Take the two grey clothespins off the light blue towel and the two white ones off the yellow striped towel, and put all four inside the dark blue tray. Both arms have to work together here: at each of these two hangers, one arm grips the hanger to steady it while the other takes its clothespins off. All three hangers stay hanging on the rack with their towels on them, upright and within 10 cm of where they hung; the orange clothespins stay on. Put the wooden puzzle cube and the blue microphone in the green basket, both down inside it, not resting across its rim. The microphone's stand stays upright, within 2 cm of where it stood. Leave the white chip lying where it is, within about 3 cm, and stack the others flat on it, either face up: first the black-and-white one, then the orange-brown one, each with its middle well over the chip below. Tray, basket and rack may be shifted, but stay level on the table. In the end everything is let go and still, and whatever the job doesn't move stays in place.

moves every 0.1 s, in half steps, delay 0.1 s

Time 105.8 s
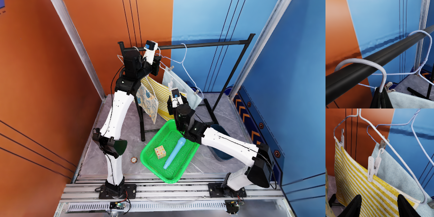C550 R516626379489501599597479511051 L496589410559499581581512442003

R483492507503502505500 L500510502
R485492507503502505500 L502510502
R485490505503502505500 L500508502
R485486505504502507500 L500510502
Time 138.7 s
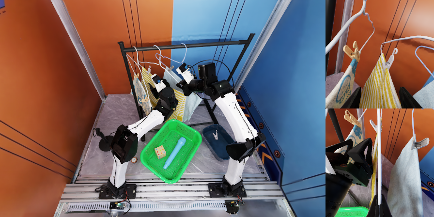C550 R519621393435546560564491577003 L485623406444489582580467550056

L503512504
L503512504
L503512504
L503510504
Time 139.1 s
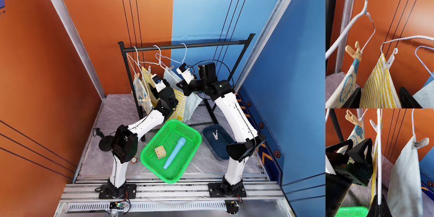C550 R519621393435546560564491577003 L485623406444489582580467550056

L500508502
L500508502
L500508502
L500508502
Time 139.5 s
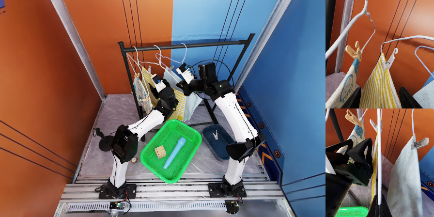C550 R519621393435546560564491577003 L485623406444489582580467550056

L500508502
L500508502
L500508502
L500508502
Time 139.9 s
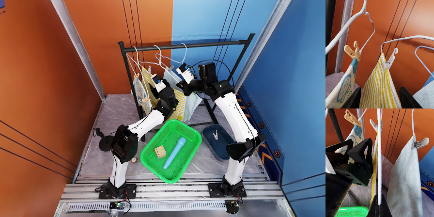C550 R519621393435546560564491577003 L485623406444489582580467550056

L500508502
L500508502
L500508502
L500508502
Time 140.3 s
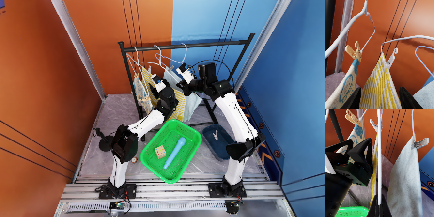C550 R519621393435546560564491577003 L485623406444489582580467550056

L500508502
L493502526497502505500
L487498549497506507500
L474494566499506506500
R496500499 L468492574499506506500
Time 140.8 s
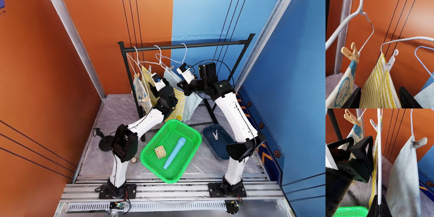C550 R520621394435546560564490576003 L484622409445489583581468549056

R493500497 L478498553499506504500
R493500497 L488502543499506504500
R493500497 L495504538498506502500
R493500497 L494502544
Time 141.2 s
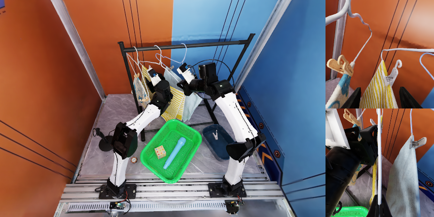C550 R520621394435546561564490576003 L479621416446487583582469548056

R493500497 L491504545
R495500497 L493506536
R495500497 L496508531
R495500497 L498510529
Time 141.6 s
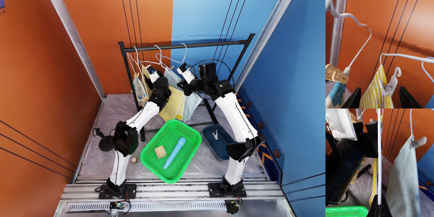C550 R520621394435547560564490576003 L477619421446487583582469548056

R495500497 L496510529
R496500499 L496510529
R496500499 L493510528500502500500
R496500499 L493508528
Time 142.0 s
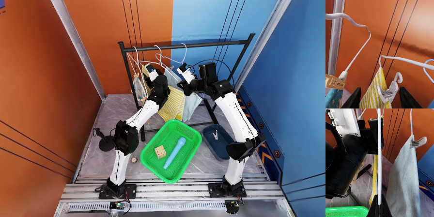C550 R520621394435547560564490576003 L476619424446487583582470548056

R496500499 L497510525
L500512520
L501512516
L503514514
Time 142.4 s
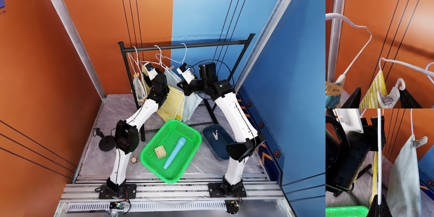C550 R520621394435547560564491576003 L475618425446487583582470549056

L503512514
L503512514
L503514514
L503512514
L503512514
L503514514
L503514514
L502512512
L502512512
L502514512
L505514515500502498493
L506514519502500498493
L507514523501500496486
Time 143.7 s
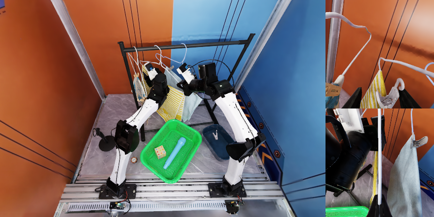C550 R520621394435547560564491576003 L475618426447487583582469548052

L507514523501500496486
L505518517500500498487
L500520512498500498494
L500520510498500500486
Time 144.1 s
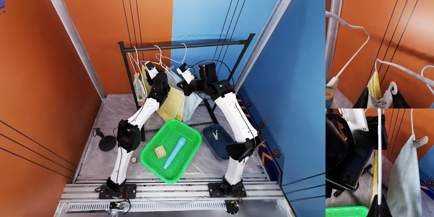C550 R520621394435547560564491576003 L476617428447486583582466546034

L500522510496498501486
L498522511496498501486
L500522510496498501487
L502522508494498501488
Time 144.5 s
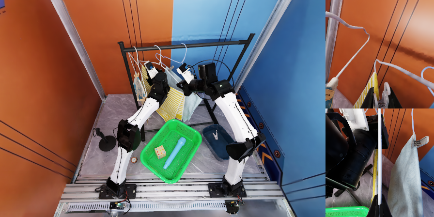C550 R519621393435547559564492577003 L476617428447485583582465546019

L502522508494498501490
L502522508494498501494
L502522508496498501494
L499522506500500498494
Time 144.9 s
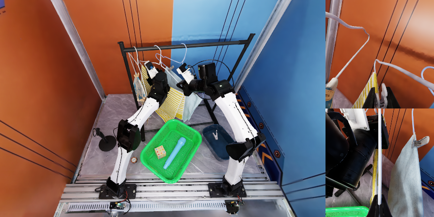C550 R519621393435547559564492577003 L476617428447486583582466546017

L499522504503502493490
L498514498503502493490
L495506495
L496496491
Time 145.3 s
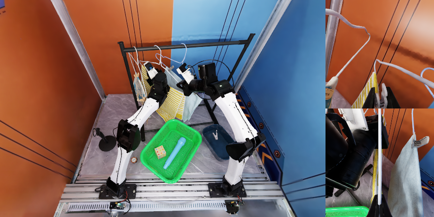C550 R519621393435547559564492577003 L476617428447485584581462545017

L493488487
L494480481
L491472477
L491462473
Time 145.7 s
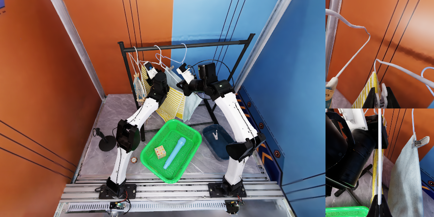C550 R519621393435547559564492577003 L476617428448486584582464545017

L490452469
L492452469507498495490
L492450471509498492490
L492450471511500492490
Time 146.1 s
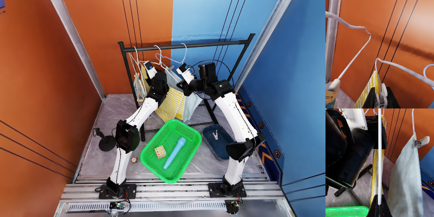C550 R519621393434547559564492577003 L475618428448488584582468546017

L492450471511500492490
L492450471513500491490
L492450471513500491490
L493450473513500491490
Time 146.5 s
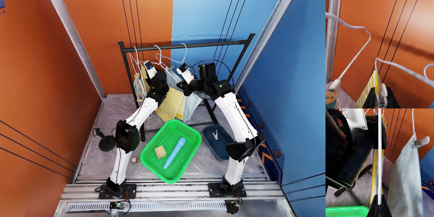C550 R519621393434547559563491577003 L475618427448489585583469547017

L495454474513500491490
L496454478515500491490
R505500503 L494458481515500491490
R507502503496504503498 L495460485515500491490
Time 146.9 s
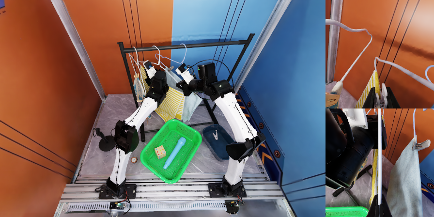C550 R519621393434546559562489578003 L474617426447490584582469548017

R507502503496506503498 L495464487513502491490
R507502503496504503498 L498470490511502494490
R507502503496504503498 L499480494509502494490
R507502503496504503498 L502490500505502497490
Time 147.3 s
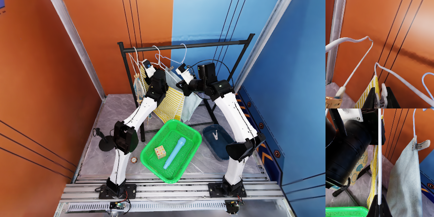C550 R519621393434546559562489578003 L473613424446487583581465547017

R507502503496504503498 L502498502
R507502503496504503498 L503500504
R509500502 L503502504
R509500502 L503502504
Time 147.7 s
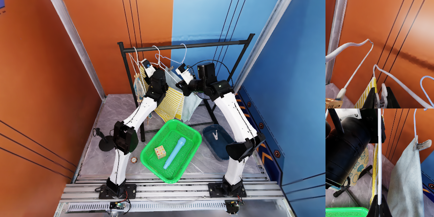C550 R518621393433546559562490578003 L473612424446487583581464546017

R509500502 L503502504
R506500501 L503502504
R506498499 L503502504
R504498499 L503502504
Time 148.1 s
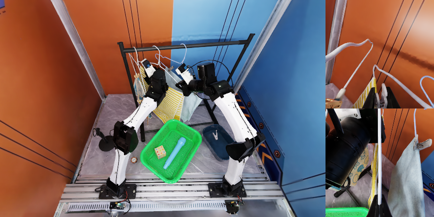C550 R518621393433546559562491578003 L473612424446486583581464546017

R504498499
R504498499
R504498499 L500504502
L500506502
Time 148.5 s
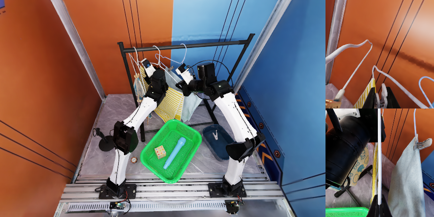C550 R518621393433546558562492578003 L474611424447486584581463546017

L500506502
L500506502
L500506502
L502506502
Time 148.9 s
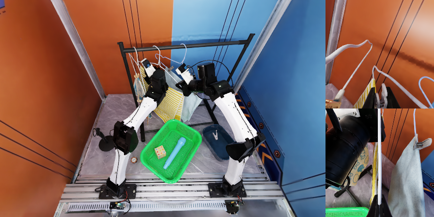C550 R518621393433546559562492578003 L474611424447486584581463545017

L502506502
L500504502
L500504502
L500504502
hold
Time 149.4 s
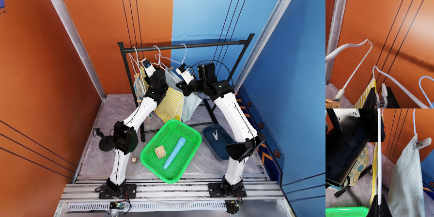C550 R518621393434546559563492578003 L474611424447486584581464546017

hold
L507502484502498498490
L512502467504496497490
L522506445504496497490
L522500424504494497490
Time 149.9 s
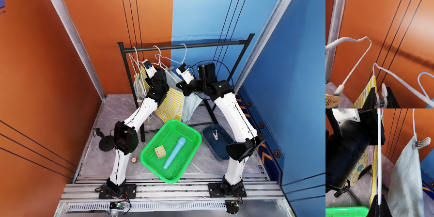C550 R519621393434546559563492577003 L476613423447487584582464545017

L521492410505494497490
L520494404505494495490
L513498402505494495490
L504502399503496495490
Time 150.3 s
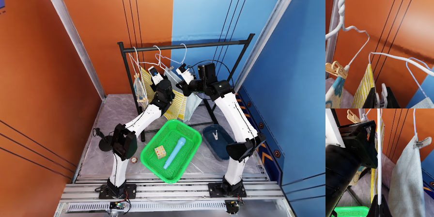C550 R518621393433546558562492578003 L484615412451485586584464541017

L494502420501494496490
L497502421501496496490
L500500418503500495490
L497500425
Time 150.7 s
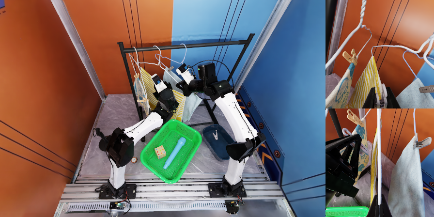C550 R519621393433546558562492578003 L488618400452486587584464540017

L505500424505504493490
L511504422504508491490
L502506440503504493490
L517510444504512489490
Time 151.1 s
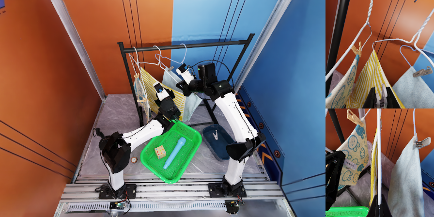C550 R519621393434546559563491578003 L492621389457486589586463536017

L528514446505518485490
L534522444503522485490
L546524446503526485490
L554530453502528489490
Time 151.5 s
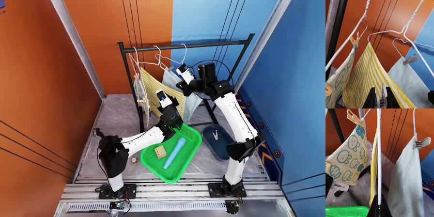C550 R519621393434546559563491578003 L498624381465487593587459527017

L557536460499530494490
L564540465498530498490
L569540468496532501490
L568538470496532503490
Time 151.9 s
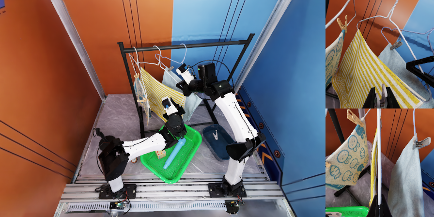C550 R519621393434546559563491578003 L509630374479489597589456514016

L573544477493532507490
L576550481492530510490
L578552484490530512490
R500498502500502500498 L586558489489530516490
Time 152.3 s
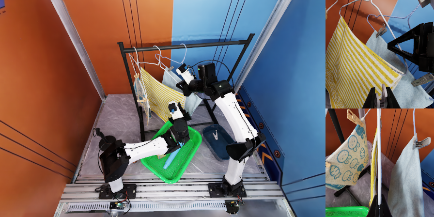C550 R519621393434546559563491578003 L520634370495491599591458501016

R501496504 L592560492489532518490
R501496506502504500498 L591552494489530516490
R500498508502508502498 L591546494489530516490
R498498509503512504498 L591544494489530516490
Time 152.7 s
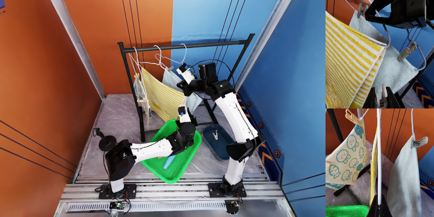C550 R520621393435547560564491576003 L533642369511496599593466489016

R497498507501514504498 L589544495489530518490
R493500497499520506498 L589548497490530520490
R494502491497526507498 L591550498490532520490
R495502487497530507498 L589546499490530520490
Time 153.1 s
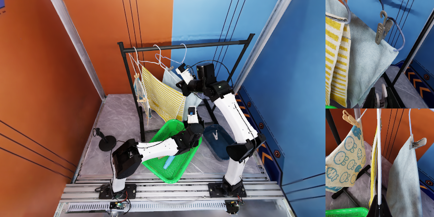C550 R518621393438546563567490574003 L546648368526503597593473476016

R493502483498534509498 L589544497488532521490
R488502482498538509498 L591544496488532521490
R490504482498536509498 L583540496487530519490
R486504480498536509498 L585546495488532521490
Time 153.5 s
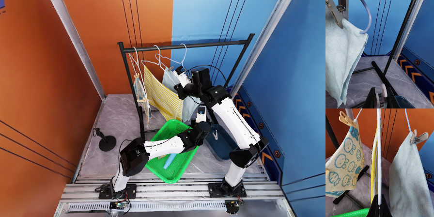C550 R515622389445546570576492565003 L559653369540511591591479463016

R482506479498538509498 L586550493488534523490
R484504481498534509498 L575544495490530520490
R482504481498530509498 L576546491490532520490
R483504485500528508498 L579548488488536523490
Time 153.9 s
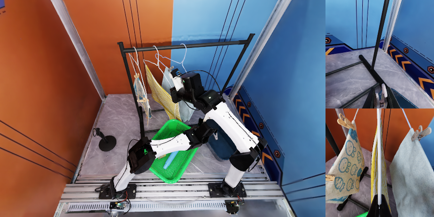C550 R510622384454545576584494554003 L572657368553520583585484450016

R488504490499522506498 L563540490492528520490
R487504494499518506498 L564548483492532522490
R487506498499514504498 L563558477493534524490
R488506502501512504498 L554546483494528520490
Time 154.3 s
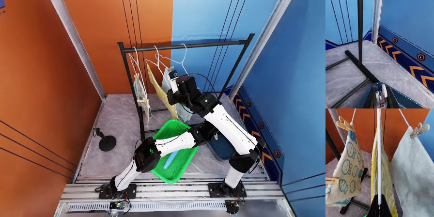C550 R508622382460545580588496547003 L583661365564528572577487437016

R490504502501508504498 L552558475494530520490
R493504504500506502498 L553566469494532522490
R493504505 L546556473497528517490
R493504505500504502530 L547566468498530519490
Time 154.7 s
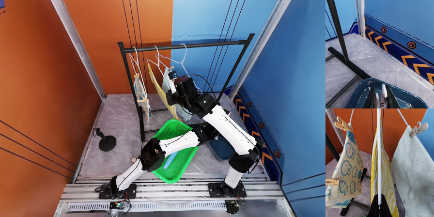C550 R507622381462545581590496544003 L591668362571536560567490427016

R493504504500502502530 L544572465498530519490
R493504504500502502521 L546566464499530516490
R495504503 L543576459501532516490
R496506503 L541582459504532518490
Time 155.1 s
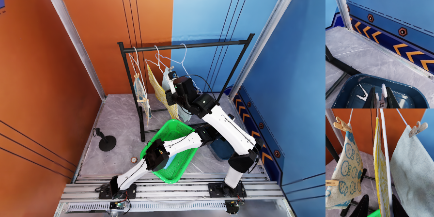C550 R507622382463544582590497543031 L597677358576544549557493418016

R498506502 L538578464503530516490
R506504489498502498500 L537582472507528513490
R514502477 L537586478508528511490
R517500472495502497500 L530574486507524507490
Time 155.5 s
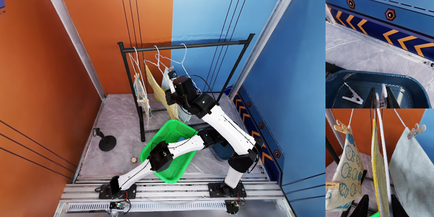C550 R507621382463543582591498542031 L602689352578550537545496411016

R520486449495494497500 L521568494507516503490
R524470426496490501500 L514558497506508499490
R526464426498488502500 L513540502507504495490
R530464443497480507500 L507556503505502497490
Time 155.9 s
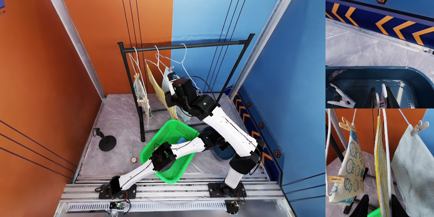C550 R506620376461544581590498544031 L604699350579553531537498407016

R531476471494474509500 L505574503504502501490
R534486497493470507500 L503566504
R542486514496470509500 L505548503
R544474518502468510500 L505530503
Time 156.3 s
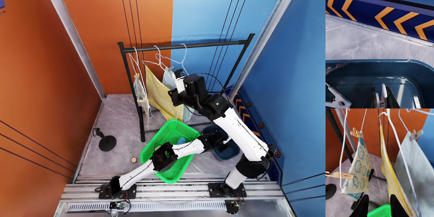C550 R511614375452542577586505550031 L604706350578555530537499407016

R546462515509466513500 L507514503505500495490
R546452515515464513500 L505514505505500495490
R548448515517464515500 L505516503
R546452515519464515500 L503512504
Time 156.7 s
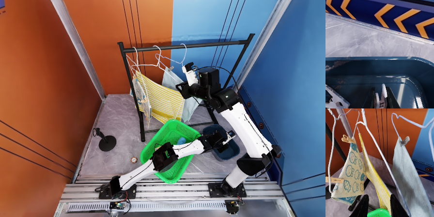C550 R521611383444538574582509557031 L604708350579554530537499407016

R544456516519464515500 L505506503
R542466518519462515500 L501508504
R539474521519462515500 L498510502
R518490511514468509500 L498508500
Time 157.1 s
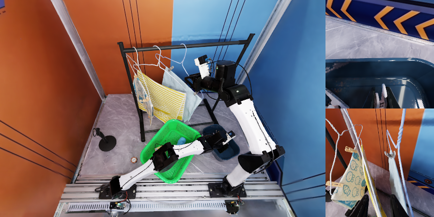C550 R532604389434526571575511566031 L605708350580552531536500407016

R511506512509470506500 L498506500
R509514513505474505500 L498506500
R516518517505476505500 L498506500
R520518518503482504500 L498506500
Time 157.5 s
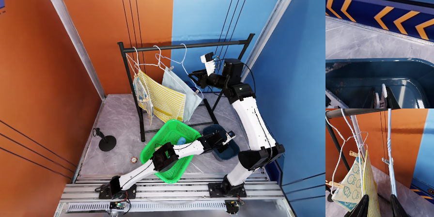C550 R536603393426519565567512573031 L605708350580552531536500407016

R513520514501484504500 L498506500
R507518507500486502500 L498506500
R507518505500488502500 L498506498
R507520505498488502500 L498506500
